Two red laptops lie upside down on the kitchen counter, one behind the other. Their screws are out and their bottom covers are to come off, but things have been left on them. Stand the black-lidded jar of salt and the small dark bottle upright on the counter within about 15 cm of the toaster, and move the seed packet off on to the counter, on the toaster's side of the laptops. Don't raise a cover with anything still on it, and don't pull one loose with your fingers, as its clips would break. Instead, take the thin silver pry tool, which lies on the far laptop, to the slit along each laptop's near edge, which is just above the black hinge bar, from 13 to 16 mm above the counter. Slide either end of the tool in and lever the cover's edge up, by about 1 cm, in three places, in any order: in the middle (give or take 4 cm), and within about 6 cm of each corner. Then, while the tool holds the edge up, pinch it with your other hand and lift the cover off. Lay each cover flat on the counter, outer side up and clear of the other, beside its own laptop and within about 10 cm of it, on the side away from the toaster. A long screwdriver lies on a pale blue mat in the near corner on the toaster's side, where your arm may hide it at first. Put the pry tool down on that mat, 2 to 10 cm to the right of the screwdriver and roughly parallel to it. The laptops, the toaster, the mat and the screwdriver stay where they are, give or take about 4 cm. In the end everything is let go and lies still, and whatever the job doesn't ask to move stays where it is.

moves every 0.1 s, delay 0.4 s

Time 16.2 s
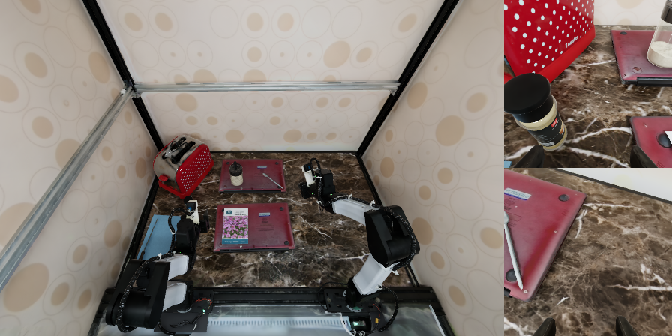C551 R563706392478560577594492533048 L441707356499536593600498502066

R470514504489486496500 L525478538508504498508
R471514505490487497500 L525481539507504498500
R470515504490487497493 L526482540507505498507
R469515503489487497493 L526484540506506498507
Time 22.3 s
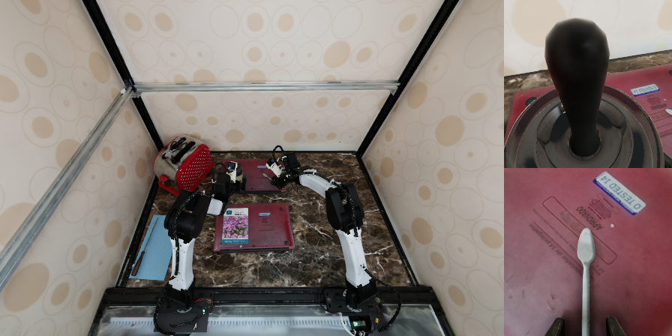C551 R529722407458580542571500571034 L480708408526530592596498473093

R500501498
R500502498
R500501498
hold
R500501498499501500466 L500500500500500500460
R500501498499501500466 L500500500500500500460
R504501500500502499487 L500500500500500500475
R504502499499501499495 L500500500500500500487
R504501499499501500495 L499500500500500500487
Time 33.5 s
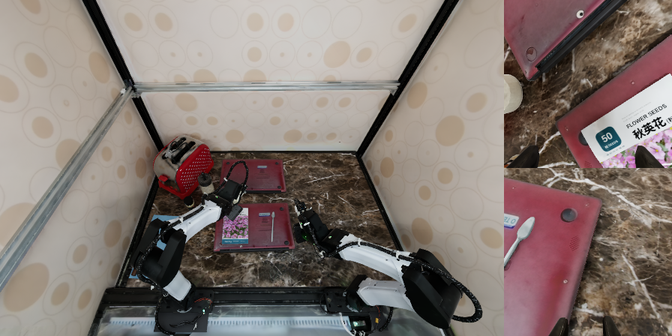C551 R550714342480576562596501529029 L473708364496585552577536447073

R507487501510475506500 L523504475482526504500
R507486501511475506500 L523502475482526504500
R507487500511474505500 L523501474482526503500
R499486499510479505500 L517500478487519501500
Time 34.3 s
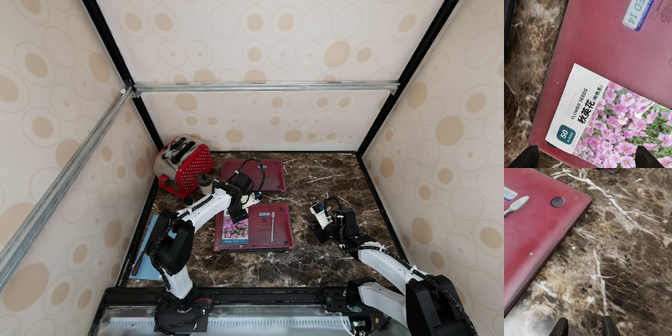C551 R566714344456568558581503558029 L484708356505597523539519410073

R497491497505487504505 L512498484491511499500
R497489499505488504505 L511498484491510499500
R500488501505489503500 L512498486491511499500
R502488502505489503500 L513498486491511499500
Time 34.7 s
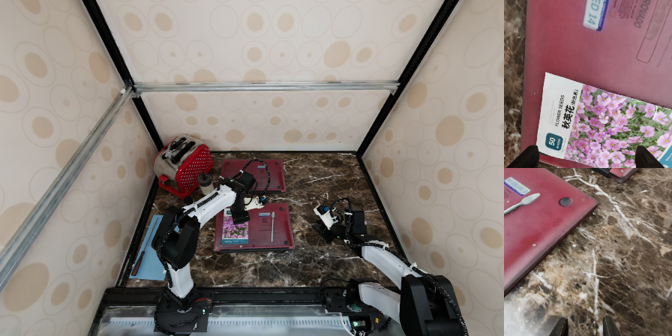C551 R569714344447565555573502568029 L487709353504599513526512404073

R502486503506489504500 L513498485491511500500
R500487503506490504500 L512498486492509499500
R497487502505492504500 L510497487494507498500
R495487502504494503500 L507497489495505498500
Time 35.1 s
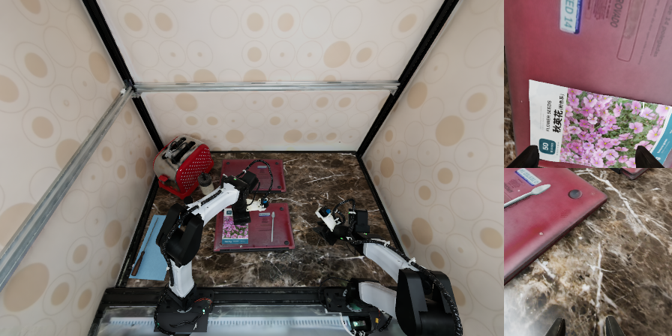C551 R570715342443564551568502574033 L489709351503600507519506402073

R495486503504496503500 L506497490496504498500
R496486504504497503500 L507497491497503497500
R496486504504497503500 L507497492497503497500
R497488504503498503500 L507497494497502498500
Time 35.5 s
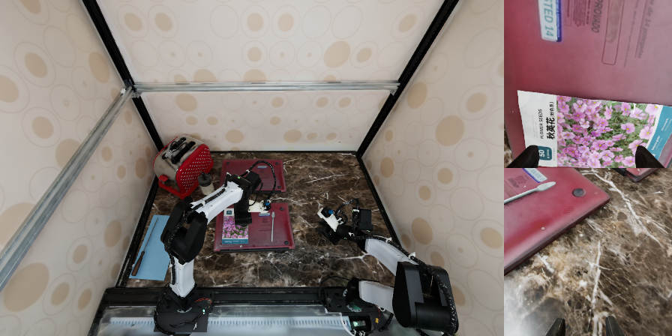C551 R571715342439563549563501578033 L490710350502600502512502401073

R498492502502499502500 L504497496
R499495501 L503498498
R500498500
hold
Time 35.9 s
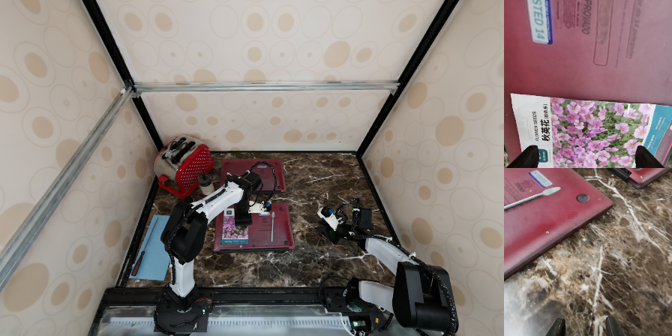C551 R571713343437561548561500579033 L491709348502600500510500401073

hold
hold
hold
hold
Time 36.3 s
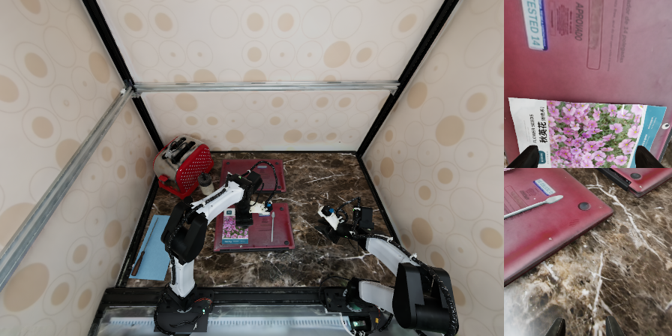C551 R570712343436559549560500580033 L492708348504600499510498400073

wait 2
L505504500
L511508500501501500500
L519514500
L523516503
L520513505
L516511507503499499500
L511509508503498498500
L509509508503498498500
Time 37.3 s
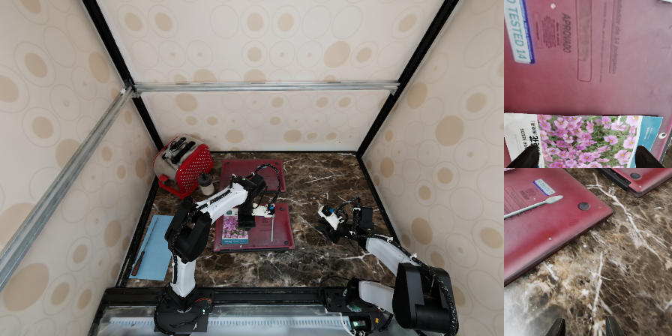C551 R570712343436559549561500580033 L495712346502600497507497400073

L507507507503498498500
L505508506503498499500
L503509504
L501511503
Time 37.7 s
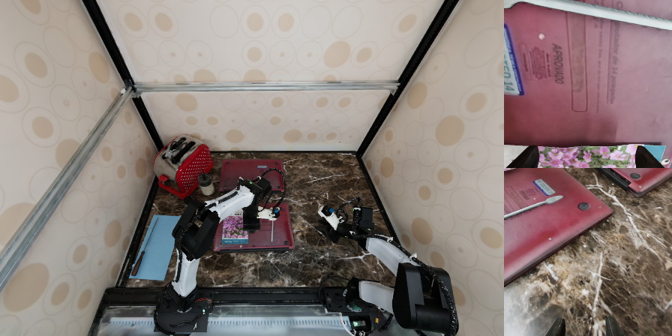C551 R570712343436559549561500580033 L499716345502600496506496400073

L499513501
L498513501
L498511501
L498507501
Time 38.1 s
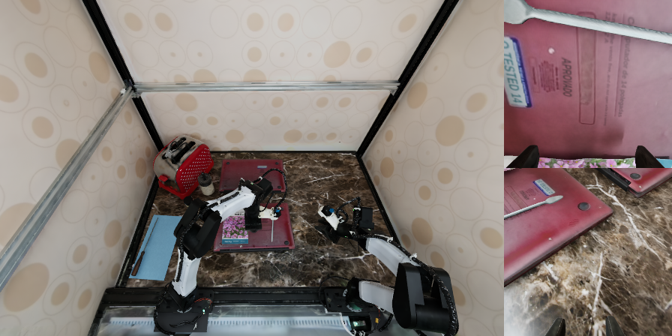C551 R570712343436559549561500580033 L501718347504600498507498400073

L498506501
L498505500
L497505500
L497505500
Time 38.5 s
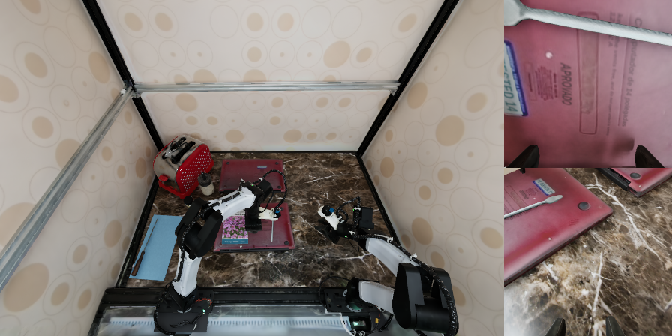C551 R570712343436559549561500580033 L502720347504600498507498400073

L497504500
L498502501
hold
hold
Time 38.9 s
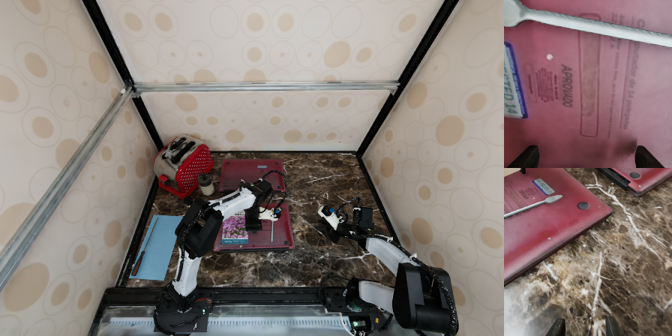C551 R570712343436559549561500580033 L502721347504600499507498400073

hold
L489500503500496500500
L479500505500491500500
L470500506500486500500
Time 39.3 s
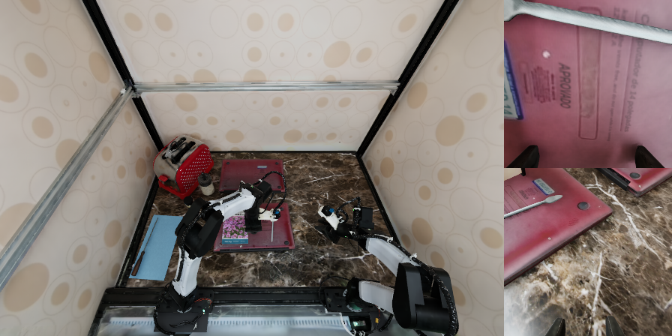C551 R570712343436559549561500580033 L501721347503600499508499400073

L463500507499483501500
L455500507499479503500
L452500504499476504500
L451500498499480505500
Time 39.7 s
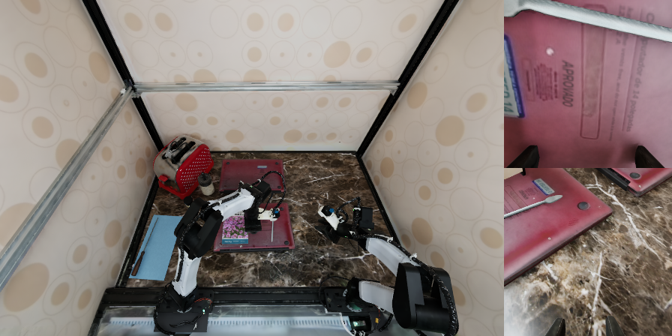C551 R570712343436559549561500580033 L501722347505600499511499401073

L451500492498485506500
L453501487499491504500
L454501484499495502500
L454501481501498498500
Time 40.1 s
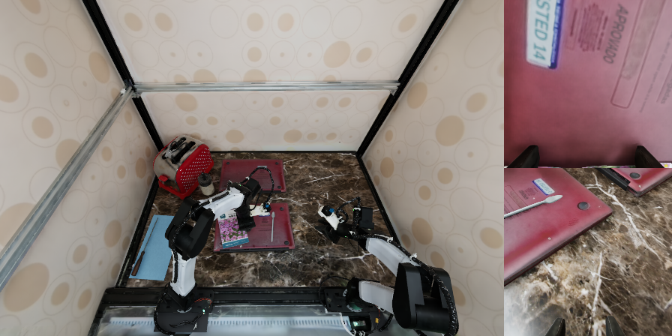C551 R570712343436559549561500580033 L492722350509600501528498404073

L457501480502501494500
L460502478502506492500
L463503478502509491500
L468504478503515490500
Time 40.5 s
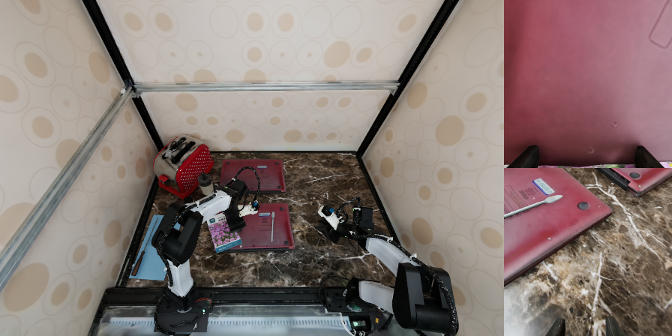C551 R570712343436559549561500580033 L481722348511599504540499408073

L469507475502520491500
L471510475501522494500
L472513474500521497500
L471516474498518502500
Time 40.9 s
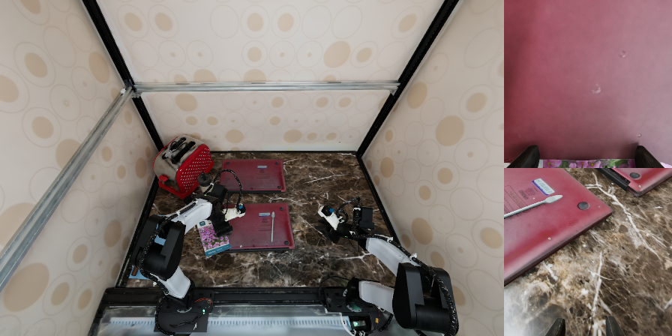C551 R570712343436559549561500580033 L471721345521597508541499409073

L467520473496515506500
L461522473495511510500
L455524472494508512500
L448525471492506515500
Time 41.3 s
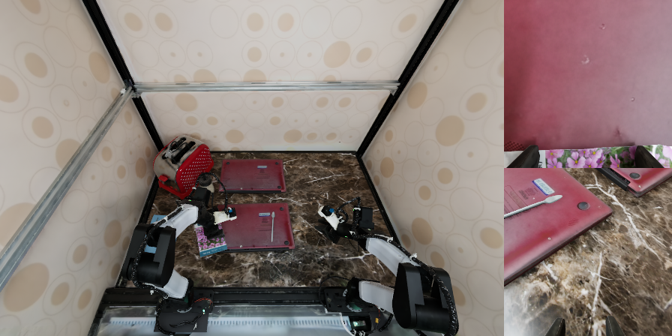C551 R570712343436559549561500580033 L466720343539592511528500404073

L441526470492505517500
L442519470491505519500
L452508472492506516500
L466492476492507513500
